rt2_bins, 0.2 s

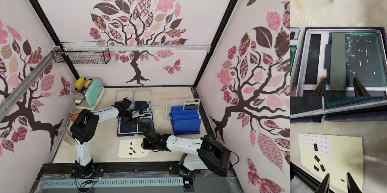R 139 -48 41, 15 51 -85, 8 -86 -51, 27. L 333 -7 48, 4 -63 -77, -100 -5 -1, 44. Camera -127 -62 892, 64 0 -77, -2 -100 -1

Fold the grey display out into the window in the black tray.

0 128 128 128 128 128 128 178 128 128 125 128 128 128 132
